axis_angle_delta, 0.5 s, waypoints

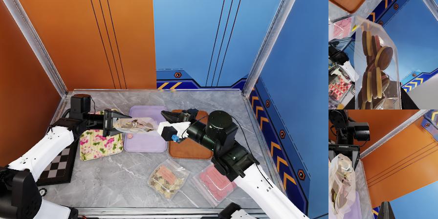R 253 -65 407, 60 80 -2, 44 -31 85, 0. L 309 82 277, 5 -98 -17, 71 -9 70, 46. Camera -128 -62 881, 64 0 -77, 0 -100 -1

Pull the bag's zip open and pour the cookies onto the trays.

right position: -1.0 1.3 -9.4; rotation: -0.53 0.79 0.29 19.2
left position: 0.3 0.1 0.3; rotation: -0.60 -0.21 0.77 0.7; gripper: 0.1
